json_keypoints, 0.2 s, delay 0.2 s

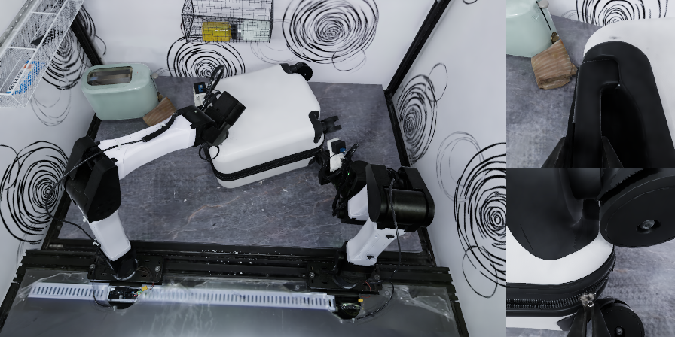R 354 -257 102, 90 37 -23, 39 -92 2, 6. L 392 112 201, 72 29 -63, 34 -94 -5, 29. Camera -176 -43 894, 51 0 -86, 3 -100 2
{"right": {"points": [246.5, -301.9, 129.3, 349.2, -245.0, 101.5, 359.3, -269.1, 101.9]}, "left": {"points": [305.3, 76.4, 276.1, 400.4, 88.7, 199.9, 383.5, 134.8, 202.1]}}

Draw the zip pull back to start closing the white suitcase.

{"right": {"points": [274.1, -318.9, 123.3, 358.5, -238.5, 93.2, 371.3, -254.8, 92.6]}, "left": {"points": [281.8, 56.7, 281.6, 372.8, 85.0, 205.7, 352.2, 122.0, 206.5]}}
